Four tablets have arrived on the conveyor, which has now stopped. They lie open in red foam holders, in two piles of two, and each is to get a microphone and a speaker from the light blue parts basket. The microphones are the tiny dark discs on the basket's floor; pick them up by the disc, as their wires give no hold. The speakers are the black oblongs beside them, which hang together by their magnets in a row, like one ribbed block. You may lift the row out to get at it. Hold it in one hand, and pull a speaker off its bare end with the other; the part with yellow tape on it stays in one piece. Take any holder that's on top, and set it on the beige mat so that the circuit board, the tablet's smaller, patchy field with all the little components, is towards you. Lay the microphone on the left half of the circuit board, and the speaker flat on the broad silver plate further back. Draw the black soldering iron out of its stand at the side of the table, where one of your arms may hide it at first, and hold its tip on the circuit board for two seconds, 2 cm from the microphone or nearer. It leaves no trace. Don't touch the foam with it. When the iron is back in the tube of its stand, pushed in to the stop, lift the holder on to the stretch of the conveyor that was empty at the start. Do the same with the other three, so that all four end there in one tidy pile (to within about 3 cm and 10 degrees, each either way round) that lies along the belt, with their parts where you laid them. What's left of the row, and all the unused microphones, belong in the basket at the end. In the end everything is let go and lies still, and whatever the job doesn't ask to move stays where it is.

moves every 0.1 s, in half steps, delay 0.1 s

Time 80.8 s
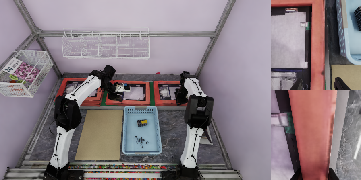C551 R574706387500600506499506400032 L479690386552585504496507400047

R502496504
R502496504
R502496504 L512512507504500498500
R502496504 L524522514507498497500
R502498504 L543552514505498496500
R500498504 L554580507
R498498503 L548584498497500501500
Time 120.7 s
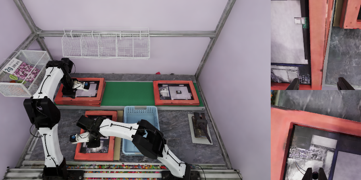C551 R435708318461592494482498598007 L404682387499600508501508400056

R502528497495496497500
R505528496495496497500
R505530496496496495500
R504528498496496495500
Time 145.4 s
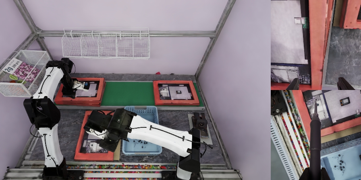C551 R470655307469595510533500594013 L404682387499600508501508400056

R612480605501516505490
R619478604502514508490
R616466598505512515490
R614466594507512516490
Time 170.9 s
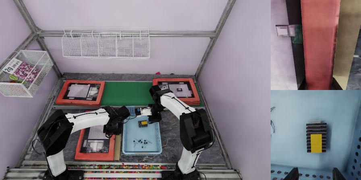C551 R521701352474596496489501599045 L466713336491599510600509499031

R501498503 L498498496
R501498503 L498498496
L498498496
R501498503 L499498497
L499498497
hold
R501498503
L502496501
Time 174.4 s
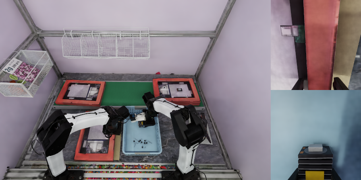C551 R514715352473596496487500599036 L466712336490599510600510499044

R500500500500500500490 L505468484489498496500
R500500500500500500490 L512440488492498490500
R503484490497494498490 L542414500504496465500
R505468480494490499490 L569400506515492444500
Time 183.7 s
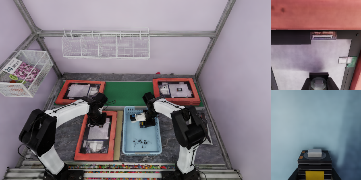C551 R514715351473596496488500599036 L446710348504600505600496500024

L478514466487502511490
L479512469487502511490
L479512469487502511490
L477512468487502511490
L479510469488502509490
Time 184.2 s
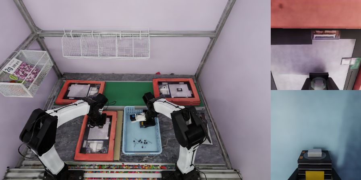C551 R514715351473596496488500599036 L445711347503600503600497500024

L483508474490502508490
L490504482494502506490
L495500492
hold
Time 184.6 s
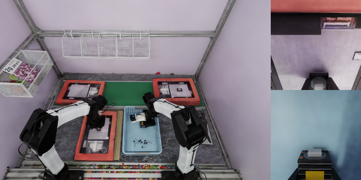C551 R514715351473596496488501599036 L443712344500600499600500499024

hold
hold
hold
R501498498498500499514 L501498498498500499534
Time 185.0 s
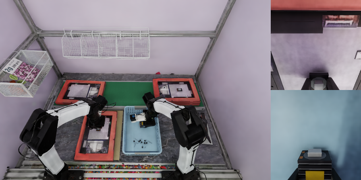C551 R514715351473596496488501599036 L443712343499600499600501499024

R500496496498500499513 L499496497498498499534
R502490492497500498510 L496484491495498501522
R504484489495500497500 L495474485493500503500
R502456497497504501500 L495446492496494502500
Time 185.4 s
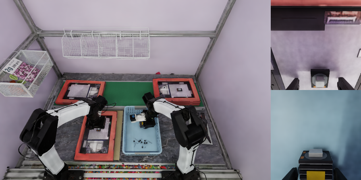C551 R514715350474596495488501599048 L442711342498600496600502499056

R497428505501508503500 L499418506503488499500
R476414502510528515500 L477416547511454497500
R458408491517546526500 L450426575517422499500
R440428445514566539500 L420442594516392500500
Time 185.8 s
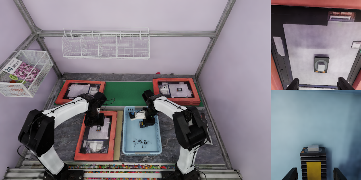C551 R512706351471596501497498600048 L439702346498600497599502514056

R424456413508578549500 L408452599515378502500
R430480395502572548500 L406460598512374503500
R436486404502564543500 L407466596510372503500
R455492436503542530500 L407466593510374503500
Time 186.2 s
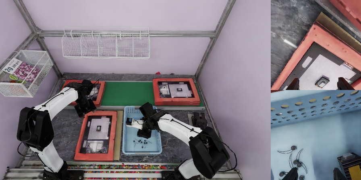C551 R503704329458590512525499597048 L424695363497600503573500569056

R473502456502524515500 L405464592509376505500
R486500489504514509500 L413466588510390503500
R495496504505510508500 L417468583508400502500
R496488511508508507500 L439476564506430501500
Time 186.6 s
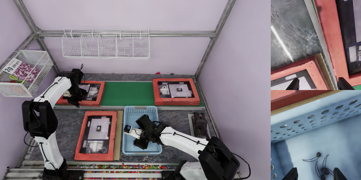C551 R501706322456589514533502594048 L410690380493600507525495597056

R495486513508506507500 L456482550506456501500
R496486511508504507500 L478490522503476502500
R496486511508504507500 L490492508502486501500
R498490508506502506500 L492494502500492500500
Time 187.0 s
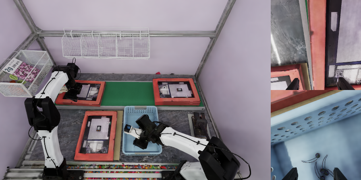C551 R500705323454588516535501594048 L405689386491599508509493599056

R499494506 L493494503502494501500
L492494505502494501500
L493494508502494501500
L494494506
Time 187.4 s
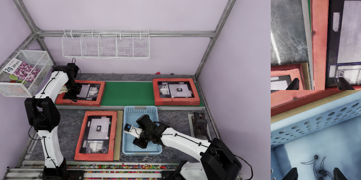C551 R500704323453587517535500594048 L405689385491599507508493599056

L495498504
L496502500
L498502499
L499502502
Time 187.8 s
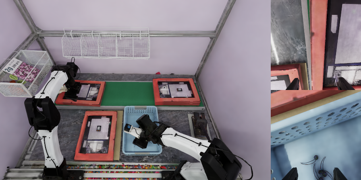C551 R500704323453586518535500594048 L405688386491599508506493600056

hold
hold
hold
hold
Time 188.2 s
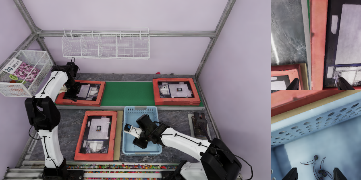C551 R500704323453586518535500594048 L405688386490599507506493600056

R486510512505500503472
R468520525508500507472
R472542523506500506485
R479560515
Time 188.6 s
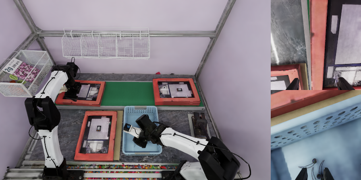C551 R498707326452586519535499594021 L405688386490599508506493600056

R491550504500500500500
R495534501500500500500
R493516503500500500500
R496516500
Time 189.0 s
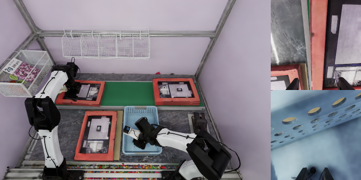C551 R498714325453586518535499594021 L405688386490599508506493600056

R497514498
R498512499
R497508498
R497506498
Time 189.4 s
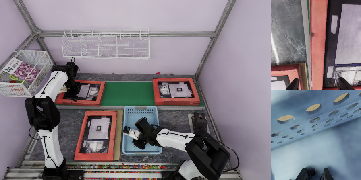C551 R498715325453586518535499594021 L405688386490599508506493600056

R498508499
R498508499
R498506499
hold
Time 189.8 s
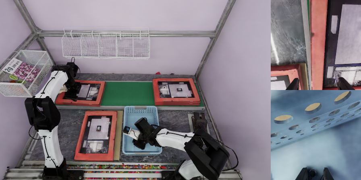C551 R498716325453586518535500594021 L405688386490599508506493600056

hold
hold
hold
R500502500498500499486
R501502498498500499486
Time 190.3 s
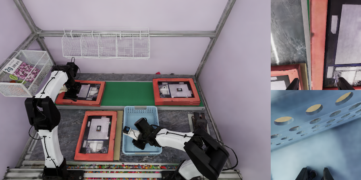C551 R497716325453586518535500594013 L405688386490599508506493600056

R500502500498500499494
R502500501
hold
hold
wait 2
